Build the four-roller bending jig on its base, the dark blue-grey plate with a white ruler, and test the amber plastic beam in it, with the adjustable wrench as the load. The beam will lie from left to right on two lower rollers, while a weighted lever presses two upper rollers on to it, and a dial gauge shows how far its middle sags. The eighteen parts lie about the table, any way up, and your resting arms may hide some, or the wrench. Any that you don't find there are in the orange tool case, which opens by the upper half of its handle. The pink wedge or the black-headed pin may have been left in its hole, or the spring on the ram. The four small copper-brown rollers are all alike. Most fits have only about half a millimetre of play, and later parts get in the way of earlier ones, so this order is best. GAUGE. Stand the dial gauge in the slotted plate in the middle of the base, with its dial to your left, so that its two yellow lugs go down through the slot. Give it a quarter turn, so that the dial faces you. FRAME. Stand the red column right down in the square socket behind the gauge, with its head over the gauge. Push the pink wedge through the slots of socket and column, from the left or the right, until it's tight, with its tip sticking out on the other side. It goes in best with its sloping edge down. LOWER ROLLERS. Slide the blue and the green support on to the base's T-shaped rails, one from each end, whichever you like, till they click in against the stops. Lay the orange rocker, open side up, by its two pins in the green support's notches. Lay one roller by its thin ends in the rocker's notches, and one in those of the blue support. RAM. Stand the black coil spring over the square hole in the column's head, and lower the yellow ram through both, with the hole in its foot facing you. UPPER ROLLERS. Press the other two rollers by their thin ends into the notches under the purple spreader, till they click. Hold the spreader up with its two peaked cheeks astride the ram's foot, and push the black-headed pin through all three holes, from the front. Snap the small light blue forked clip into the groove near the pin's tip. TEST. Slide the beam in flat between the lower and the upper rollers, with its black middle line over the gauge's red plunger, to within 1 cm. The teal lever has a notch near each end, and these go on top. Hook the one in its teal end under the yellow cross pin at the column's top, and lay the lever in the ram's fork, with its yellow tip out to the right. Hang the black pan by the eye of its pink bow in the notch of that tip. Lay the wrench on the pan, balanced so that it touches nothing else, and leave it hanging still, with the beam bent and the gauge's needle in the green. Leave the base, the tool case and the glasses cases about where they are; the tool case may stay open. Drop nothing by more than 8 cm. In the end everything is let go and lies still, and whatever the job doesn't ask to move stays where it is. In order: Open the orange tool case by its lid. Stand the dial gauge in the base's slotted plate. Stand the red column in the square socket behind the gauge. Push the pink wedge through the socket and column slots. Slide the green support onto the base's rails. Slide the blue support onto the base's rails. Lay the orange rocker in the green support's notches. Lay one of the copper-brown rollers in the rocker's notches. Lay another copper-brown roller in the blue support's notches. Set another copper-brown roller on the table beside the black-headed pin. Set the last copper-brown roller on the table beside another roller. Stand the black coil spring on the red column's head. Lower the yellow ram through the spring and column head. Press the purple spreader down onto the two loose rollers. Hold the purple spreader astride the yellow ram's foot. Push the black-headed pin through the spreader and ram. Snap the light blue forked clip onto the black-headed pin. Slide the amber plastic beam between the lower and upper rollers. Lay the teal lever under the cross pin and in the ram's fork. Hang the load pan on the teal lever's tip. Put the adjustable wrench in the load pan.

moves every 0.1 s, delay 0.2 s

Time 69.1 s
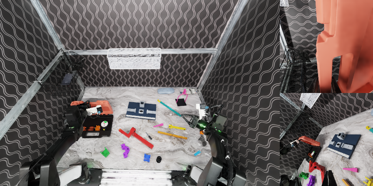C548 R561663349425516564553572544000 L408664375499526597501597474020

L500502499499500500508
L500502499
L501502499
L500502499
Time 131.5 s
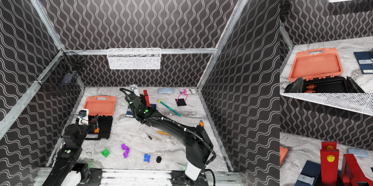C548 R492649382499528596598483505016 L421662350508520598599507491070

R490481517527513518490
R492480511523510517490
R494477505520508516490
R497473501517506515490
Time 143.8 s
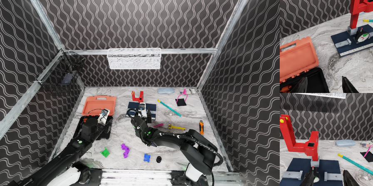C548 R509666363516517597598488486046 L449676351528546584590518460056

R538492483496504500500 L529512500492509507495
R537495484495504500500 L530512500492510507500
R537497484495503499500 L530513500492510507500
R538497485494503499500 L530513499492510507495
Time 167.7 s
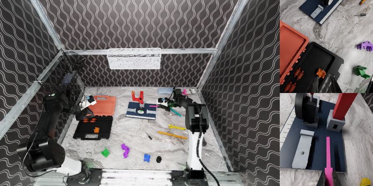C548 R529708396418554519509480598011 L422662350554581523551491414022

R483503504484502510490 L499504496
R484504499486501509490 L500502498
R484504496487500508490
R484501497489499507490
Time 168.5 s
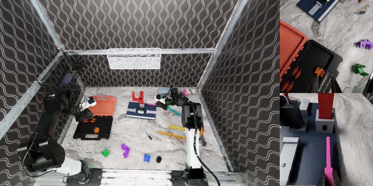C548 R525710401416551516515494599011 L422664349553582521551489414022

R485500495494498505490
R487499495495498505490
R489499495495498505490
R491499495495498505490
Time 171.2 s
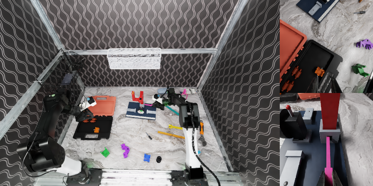C548 R519710400412547510512501599011 L422664349553582521551489414022

R496503503501500497490
R496503502
R496503502
R496503501
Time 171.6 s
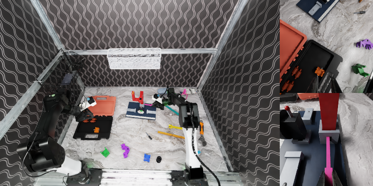C548 R519710400413548510512501599011 L422664349553582521551489414022

R496503501
R496503501
R496503501
R497502501
R497501501
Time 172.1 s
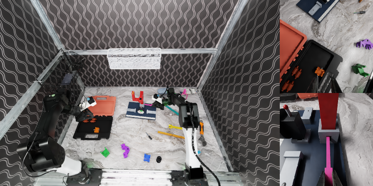C548 R519711401414549510512501599011 L422664349553582521551489414022

R497500500
hold
R504501499
R505501499
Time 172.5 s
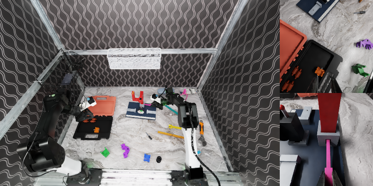C548 R516711401414550511511498599011 L422664349553582521551489414022

R505501499
R505501499
R504501499
R502501498
R502501498
R501500498
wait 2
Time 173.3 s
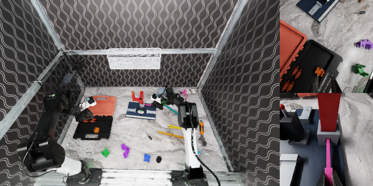C548 R517711401414550511512499599011 L422664349553582521551489414022

R498500499
R496500499
R494500500
R492499501
R491498502
R488498502
R488497502
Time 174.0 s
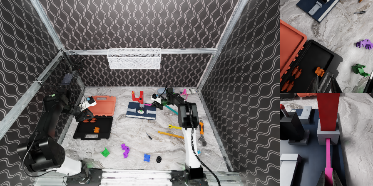C548 R517711401414550510512501599011 L422664349553582521551489414022

R486497502
R485496503
R486497503
R485497502
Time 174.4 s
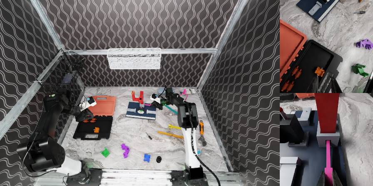C548 R515711401414550510513501599011 L422664349553582521551489414022

R484496502
R483496501
R483496501
R483495500
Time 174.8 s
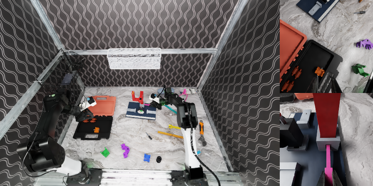C548 R513711401414549510513501599011 L422664349553582521551489414022

R483495500502499500490
R483495499
R482495499
R481496499
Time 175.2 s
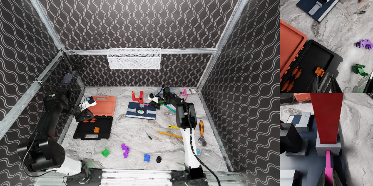C548 R511710402414549510513502599011 L422664349553582521551489414022

R482496499
R482496498502498500490
R482495498502498500490
R484495498502498500490
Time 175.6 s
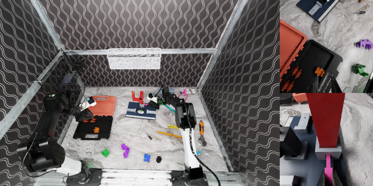C548 R509710402414550511513502599011 L422664349553582521551489414022

R485495498502497500490
R485495498502497500490
R484495498503497500490
R484495499503497500490
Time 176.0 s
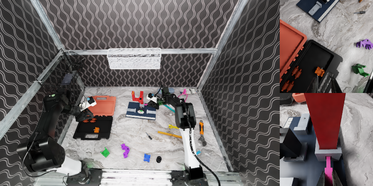C548 R509710402414550510514503599011 L422664349553582521551489414022

R484495499503497500490
R485495498503497500490
R488496498502498501490
R491496497
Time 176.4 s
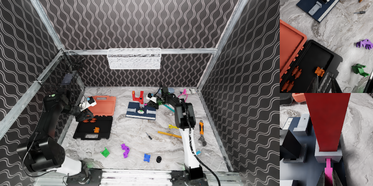C548 R507710402414551510513502599011 L422664349553582521551489414022

R492496498
R500500500500500500490
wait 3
R497498499501499502490
R495496498501498504490
R492495498502498504490
R489494497502497505490
R489494497502497505490
R487493496502497504490
R484491495503496504490
R483491495503496503490
R483491495503496502490
R483490495503496501490
R484490495503496501490
R483490495503496501490
R485491495502496503490
R487491496502496505490
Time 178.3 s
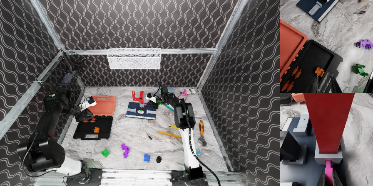C548 R507710402415551510513501599011 L422664349553582521551489414022

R486491496502496505490
R486491496502496505490
R486491496503496505490
R486491496503496505490
R486491496503496505490
R486491496503496505490
R487491496503496505490
R486491496503496505490
R493495497501498502490 L500503493499500501500
R500500498500499500490 L501506487498500502500
R499500498500499500531 L503512474496499504507
R498499498500499500531 L503515465494498506507
R499499499500499500524 L501514467494497506500
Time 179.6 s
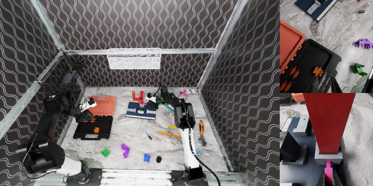C548 R507710402415551510513501599017 L422665345553582520551488415025

R510498504 L501515467494497507508
R514497505 L502519465493496508508
R516496505 L502522462492496508500
R518493505 L502522462493494509509
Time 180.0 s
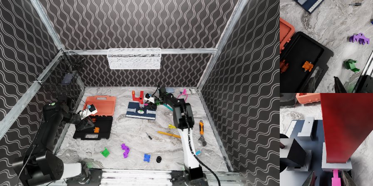C548 R504710400414551507510503599041 L424671332548586517554486417036

R521489505 L502523464493492510509
R523486506502503500500 L502524466493492510505
R529480507503504499500 L502526469494490511512
R532474505504504499500 L501529471495487511511
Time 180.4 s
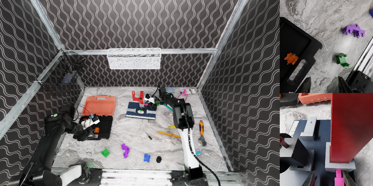C548 R504710399414551505508503600041 L427677319541590514558486420048

R534470504504505499500 L501528475496487511506
R542463496504507498500 L503530480498485511512
R547458489506509497500 L505533484500483511512
R545461487506509497500 L504530489501483510506
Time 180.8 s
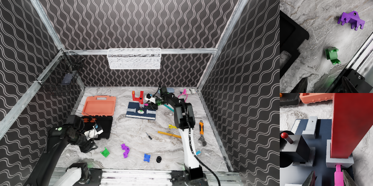C548 R507707398414551507509502600041 L430685310533593513564488424061

R545463483505510497500 L504527497503483509500
R544467484506510496500 L505524506505484508500
R546472480506511496500 L507526507505486507500
R539477490506510496500 L503518510506487505500
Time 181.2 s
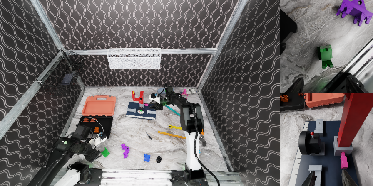C548 R517697388415552512515503599042 L434696303525596516570494428067

R540476491507510495500 L502513514507488504500
R541476488507510494500 L503511515506491503500
R545477479505511494500 L504514513505494504500
R540479486506510494500 L503512511504496504500
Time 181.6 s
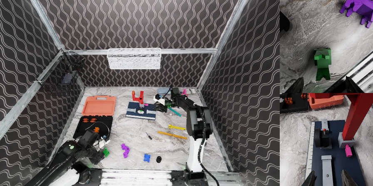C548 R522692383416552516519502598042 L436700303521596519574497433067

R540479485506510494500 L500509510504496504500
R540482481505510493500 L499506509503497503500
R544482473503511493500 L498506507502498503500
R539483481504510493500 L498506506502499503500
